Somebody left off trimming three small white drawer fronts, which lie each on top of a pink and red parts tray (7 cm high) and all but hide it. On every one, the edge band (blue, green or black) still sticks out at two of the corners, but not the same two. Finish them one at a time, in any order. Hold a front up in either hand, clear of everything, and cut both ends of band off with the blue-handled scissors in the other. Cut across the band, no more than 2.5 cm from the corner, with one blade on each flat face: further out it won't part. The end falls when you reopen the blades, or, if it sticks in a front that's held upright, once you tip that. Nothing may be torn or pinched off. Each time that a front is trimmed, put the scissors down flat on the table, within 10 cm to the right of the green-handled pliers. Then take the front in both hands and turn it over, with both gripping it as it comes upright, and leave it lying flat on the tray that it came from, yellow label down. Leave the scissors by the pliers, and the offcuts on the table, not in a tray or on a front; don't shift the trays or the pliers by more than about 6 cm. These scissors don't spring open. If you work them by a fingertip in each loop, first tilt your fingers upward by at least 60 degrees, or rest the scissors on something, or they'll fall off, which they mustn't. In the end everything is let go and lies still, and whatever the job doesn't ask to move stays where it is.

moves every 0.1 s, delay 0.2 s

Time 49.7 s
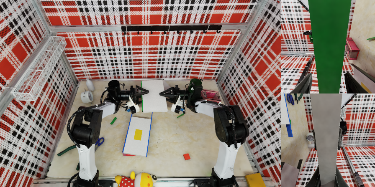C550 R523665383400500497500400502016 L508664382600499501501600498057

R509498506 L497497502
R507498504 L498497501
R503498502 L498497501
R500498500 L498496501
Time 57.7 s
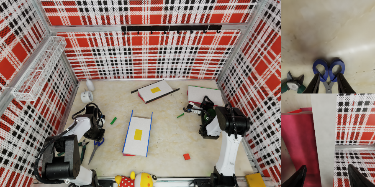C550 R604704404519508598506400507070 L434716341499600507597502476029

R486492471503502542500
R476498474500498544500
R467504476497494545500
R459507478494490545500
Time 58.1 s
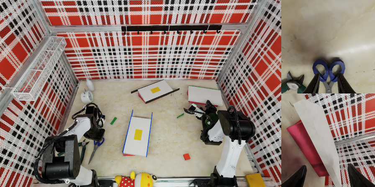C550 R601702393517511598538408504070 L434716341499600507597502476029

R453508479493487545500
R451508478490486545500
R449509477488485545500
R449509475486485545500
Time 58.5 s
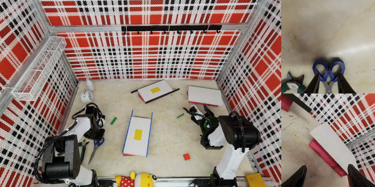C550 R589701386501517598571431511070 L434716341499600507597502476029

R448509474485485544500
R448510473482485543500
R449508472481485542500
R450504472479485542500
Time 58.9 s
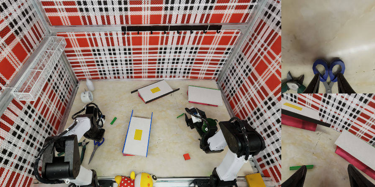C550 R574701379478522595590467529070 L434716341499600507597502476029

R451504471477485541500
R452503469475484539500
R452504468474484537500
R453503466472483535500
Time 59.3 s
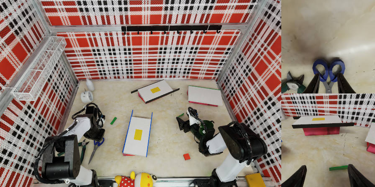C550 R559701372454523586589508545070 L434716341499600507597502476029

R454503466470483534500
R456501466468483532500
R457501465467483531500
R458501464466482529500
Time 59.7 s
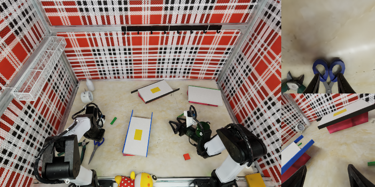C550 R545700363433522571571548552070 L434716341499600507597502476029

R459500464465482527500
R460501465464482524500
R461501466463482523500
R465500470465483519500
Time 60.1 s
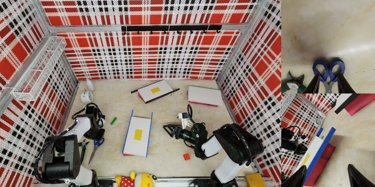C550 R532700352416520551544580541070 L434716341499600507597502476029

R468499473468484517500
R474498477472487513500
R477499480476488511500
R483500485481491507500
